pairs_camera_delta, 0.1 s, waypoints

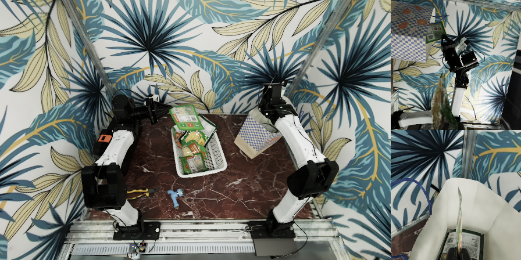R 390 -139 798, 52 -30 80, 82 44 -37, 3. L -109 -93 693, 97 -18 14, -3 -71 -70, 4. Camera 880, 2 -62 -78

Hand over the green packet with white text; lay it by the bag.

R: position x=+15 y=+28 z=+41 rotation rx=-7.4 ry=-8.0 rz=+10.2 grip=-3 | L: position x=+0 y=-1 z=+0 rotation rx=-0.1 ry=-0.1 rz=+0.1 grip=-4
